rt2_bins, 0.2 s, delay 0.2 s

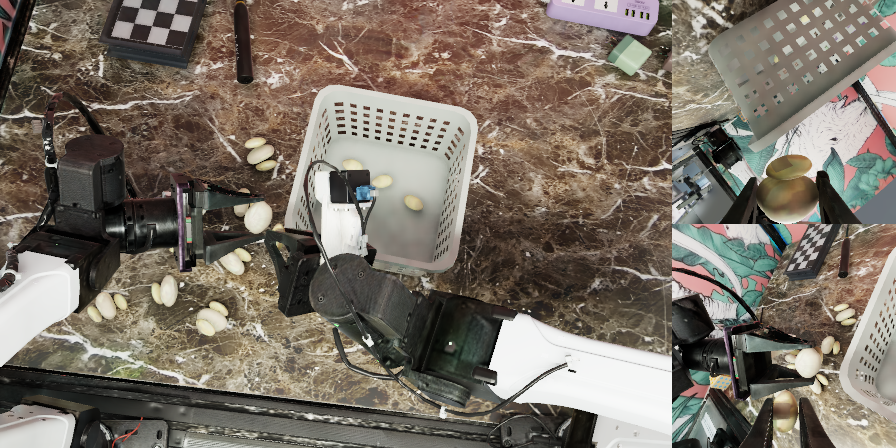R 207 53 205, 64 62 -45, 29 -73 -61, 17. L 256 95 142, 16 -94 -29, 82 -4 57, 40. Camera -10 -7 883, 33 0 -94, -1 -100 -1

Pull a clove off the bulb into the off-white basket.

0 147 117 120 114 132 140 255 123 125 131 139 119 134 255
